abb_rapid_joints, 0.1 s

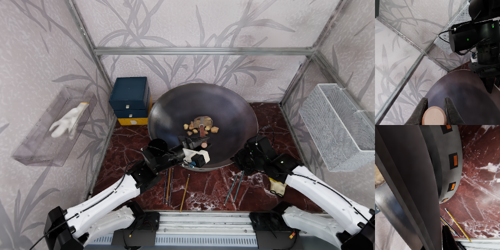R joints 34 59 44 -38 -9 94, 225 -127 163, 43 46 -78, -71 -36 -61, 6. L joints -46 55 42 15 17 49, 204 9 355, 44 -90 3, -57 -30 -77, 19. Camera -117 70 881, 60 1 -80, 1 -100 -1
T_ROB_R: MoveAbsJ [33.8,58.8,44.4,-37.6,-9.2,94.2], vmax, fine, tool0;
T_ROB_R: g_MoveTo 5.7;
T_ROB_L: MoveAbsJ [-45.8,54.5,42.2,14.7,16.9,49.2], vmax, fine, tool0;
T_ROB_L: g_MoveTo 19.2;

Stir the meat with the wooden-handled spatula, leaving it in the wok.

T_ROB_R: g_MoveTo 0.0;
T_ROB_L: MoveAbsJ [-53.2,50.9,41.3,3.6,11.1,55.0], vmax, fine, tool0;
T_ROB_L: g_MoveTo 0.0;
